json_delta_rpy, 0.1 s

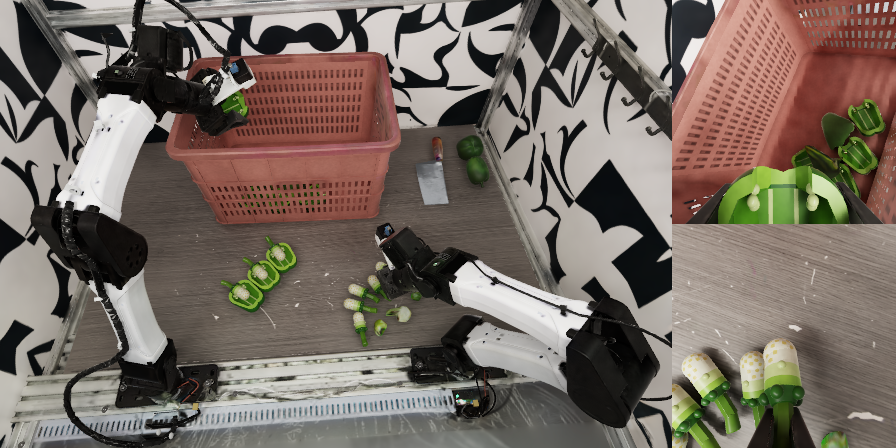R 189 -187 69, 45 17 -88, 35 -94 0, 11. L 475 129 340, 56 -51 -65, -83 -34 -45, 66. Camera -186 -45 841, 57 -3 -82, -7 -100 -2

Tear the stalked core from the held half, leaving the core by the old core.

{"right": {"position": {"x": -1.2, "y": -1.0, "z": -6.2}, "rotation": {"roll": -0.1, "pitch": 0.2, "yaw": 0.0}, "grip": 0.05}, "left": {"position": {"x": 0.6, "y": 0.1, "z": -0.1}, "rotation": {"roll": -0.1, "pitch": -0.3, "yaw": 0.0}, "grip": 0.67}}
